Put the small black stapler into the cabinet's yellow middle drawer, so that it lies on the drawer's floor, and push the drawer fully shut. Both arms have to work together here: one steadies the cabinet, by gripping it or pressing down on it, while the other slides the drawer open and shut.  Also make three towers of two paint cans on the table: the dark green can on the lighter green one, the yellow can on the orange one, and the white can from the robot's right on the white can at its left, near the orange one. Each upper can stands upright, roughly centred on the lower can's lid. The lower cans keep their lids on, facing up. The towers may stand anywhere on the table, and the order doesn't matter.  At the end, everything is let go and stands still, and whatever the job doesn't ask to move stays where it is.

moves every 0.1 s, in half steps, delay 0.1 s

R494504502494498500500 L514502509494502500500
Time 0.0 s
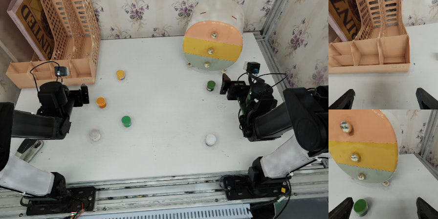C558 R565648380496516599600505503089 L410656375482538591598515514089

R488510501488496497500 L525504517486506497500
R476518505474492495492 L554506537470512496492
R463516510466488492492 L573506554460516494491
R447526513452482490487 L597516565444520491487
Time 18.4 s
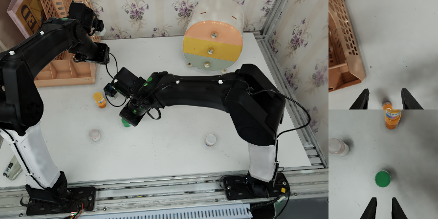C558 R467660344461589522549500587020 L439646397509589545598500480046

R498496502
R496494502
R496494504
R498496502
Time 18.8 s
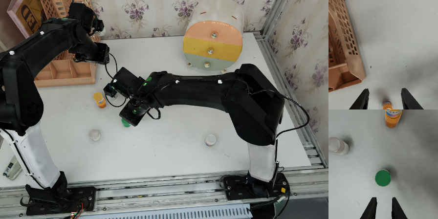C558 R467660344462590522549500587020 L439646397509589545598500480046

hold
hold
hold
hold
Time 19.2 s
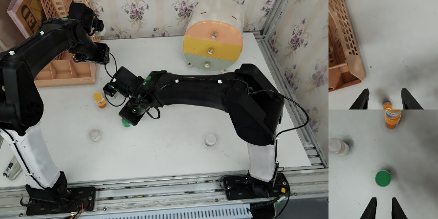C558 R467660344462590522549500587020 L439646397509589545598500480046

R508506500502500506490
R516512501505502512490
R538528498515504527490
R554524501524506541490
R553506513533510558490
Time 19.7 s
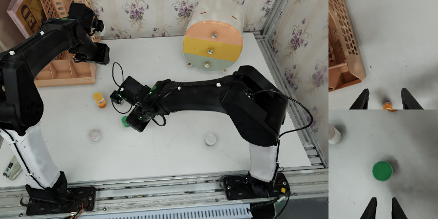C558 R474669341462590522550500587020 L439646397509589545598500480046

R535490528543510570490
R506480532541508566490
R490476534537506560490
R478476531528504543490
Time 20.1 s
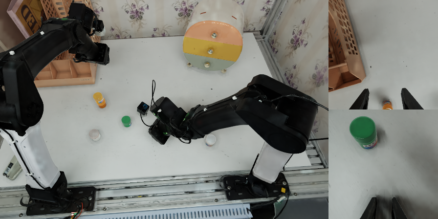C558 R485678340447578534554500584020 L439646397509589545598500480046

R481486525520502531490
R485494517513502521490
R494500510509500512490
R500500506506502508514
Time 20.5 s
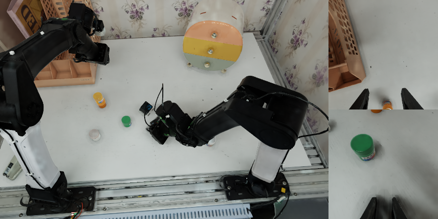C558 R483678343437567540554500584020 L439646397509589545598500480046

R504502504504502504500
R508502502502502504496
R508502500502500502487
R508502500502500502494
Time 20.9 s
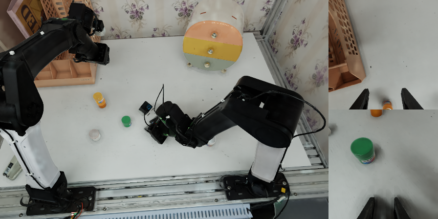C558 R482678343436565541554501584023 L439646397509589545598500480046

R508502500
R508502500
R506502500
R504502498500500500504
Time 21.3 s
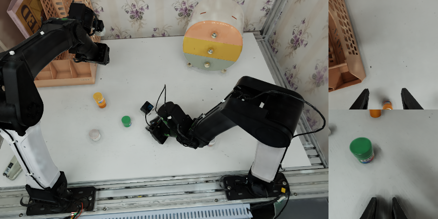C558 R483678344435564542555501584021 L439646397509589545598500480046

hold
hold
hold
hold
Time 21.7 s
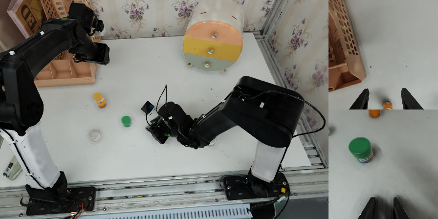C558 R483678344435563542555501583024 L439646397509589545598500480046

hold
R500502498500500498508
R500502498500500498508
R500502498500500498512
R500502498498500500508
R500500500498500500519
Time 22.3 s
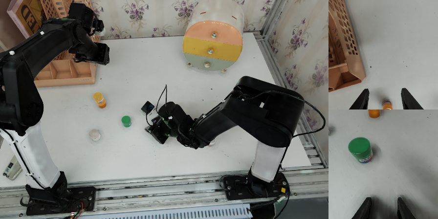C558 R483678344435563543555500583037 L439646397509589545598500480046

R500498498498500500516
R500482498500500498508
R500464498
R514442491493500490500
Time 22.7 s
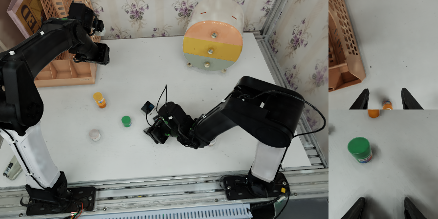C558 R484678344436564542556500583054 L439646397509589545598500480046

R523420487489500485500
R537410476481500473500
R554422463474498461500
R566454455468498452505
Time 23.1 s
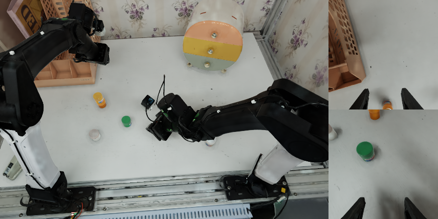C558 R487667341442572539556500583054 L439646397509589545598500480046

R575480450468498450505
R566494455474498459500
R552490465479500471500
R529482481491500486500
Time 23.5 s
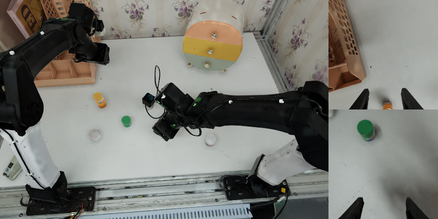C558 R495664336460588527556500583059 L439646397509589545598500480046

R510474493
R498470502
R490466505504498506500
R488466507506500508500
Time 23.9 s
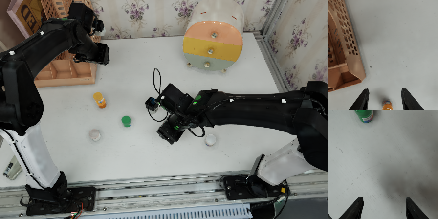C558 R500665333467592522556500583059 L439646397509589545598500480046

R486464509505500510500
R486468509506500508500
R490480507504500506500
R496492504
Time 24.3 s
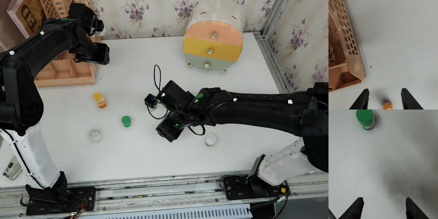C558 R498661334464590524556500583059 L439646397509589545598500480046

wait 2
L508500498500506494500
L516500497499512490500
L534498496497522480500
L548494494497532472500
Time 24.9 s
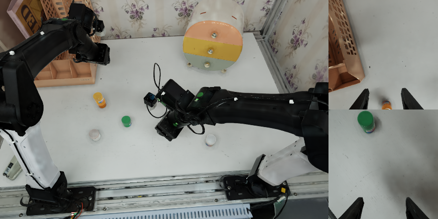C558 R498660334463590525556500583059 L440646396511589544598498478046

L565492491496544460500
L579490490496554452500
L589490488495560448500
R500504498 L595494489493564444500
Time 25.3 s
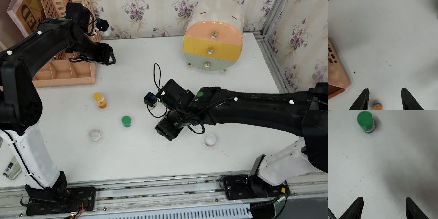C558 R498660334463590525556500583059 L448644395534585540591482462046

L595504487491564445500
L591510479489562445500
L575508478488552453500
L563502479492544460500
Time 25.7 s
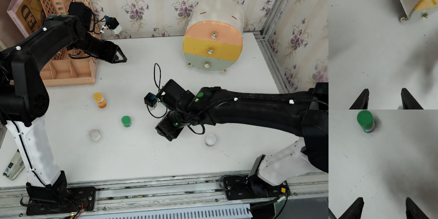C558 R498661334463590525556500583059 L460643394561575525571462440046

L551498483494536466500
L543500484494530470500
L531506488493522478500
L523510489493516484500
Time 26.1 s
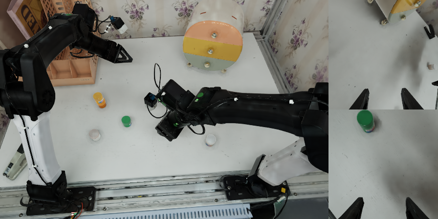C558 R498661334463590525556500583059 L466642393573567516557454432046

L514512491493512490500
L512512495493508490500
L512514497492508492500
L510516497492506492500
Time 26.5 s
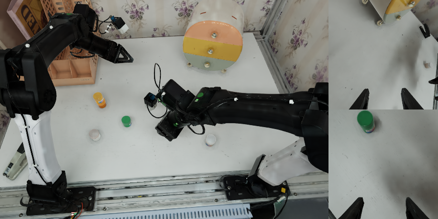C558 R498661334463590525556500583059 L467641392576564512552452430046

L508516496494506494500
L504508496496504496500
L504500498
L502496500
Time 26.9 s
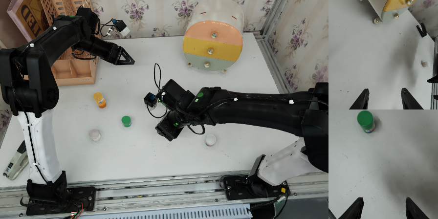C558 R498661334463590525556500583059 L468644392578562508549448430046

hold
hold
hold
R504504506502494504500 L506506494506502498500
R505508514502488508500 L513510489510506495500
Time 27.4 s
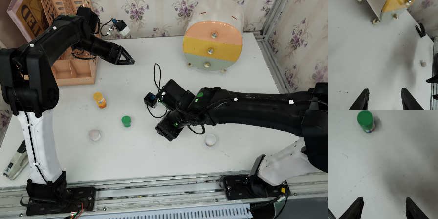C558 R498661334463590524555500583059 L468643392578562508548448430046

R510516535505470518500 L525524473525514487510
R509516553510456531500 L540520462539522482510
R507520564516440541500 L558514453559530475517
R497522568520426549500 L568500457576534468512
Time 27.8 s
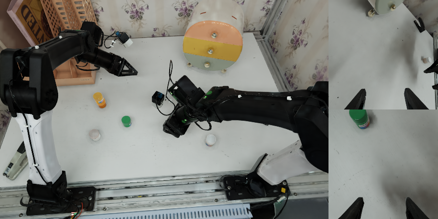C558 R502665338457588521550504587059 L470652387581559505543447427055

R487522561519420551500 L572498460586536462517
R485520553519420551500 L572500464588536460512
R480510535520430545506 L574498470586534460515
R476502531520440541506 L576496472584532462509
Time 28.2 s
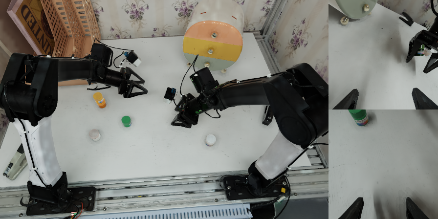C558 R507673351434575506520509597060 L481661375590543504520467408080

R475502515518458531509 L575492486568524469506
R480510503511472523506 L572502496549516478500
R486514495505482514508 L564510503531508488500
R492518496501490510505 L556512505516500493500
